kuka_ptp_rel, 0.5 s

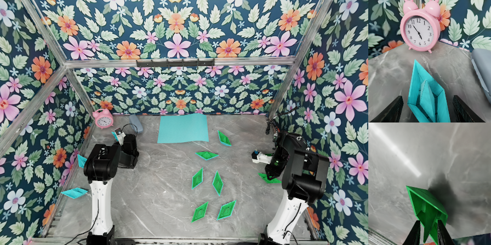R joints -18 117 84 -70 1 -67, 305 -409 44, -23 6 -97, 72 -66 -22, 21. L joints -3 136 65 50 -40 -15, 539 385 34, 75 61 -27, 63 -78 0, 67. Camera -85 -24 910, 65 4 -76, 2 -100 -3

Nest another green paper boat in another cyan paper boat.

R: PTP_REL {A1 0.00, A2 0.00, A3 0.00, A4 -0.06, A5 -0.01, A6 0.00}
R: GRIP(9.0)
L: PTP_REL {A1 0.02, A2 -0.03, A3 0.14, A4 0.15, A5 0.03, A6 -0.02}
L: GRIP(47.7)
